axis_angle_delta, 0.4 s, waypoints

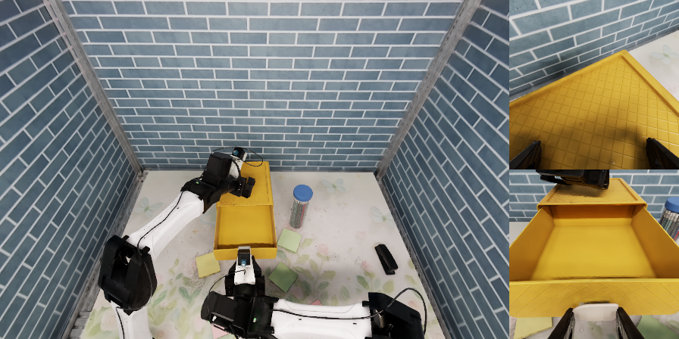R 226 32 192, 95 4 -32, 4 -100 0, 37. L 504 60 236, 73 -37 -58, -45 -89 0, 93. Camera -65 0 888, 68 1 -73, 2 -100 0

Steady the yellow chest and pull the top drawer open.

right position: -0.9 -0.4 -0.4; rotation: -0.02 0.77 0.64 1.7; gripper: 2.6
left position: -0.6 0.4 1.9; rotation: 0.44 0.90 0.01 2.7
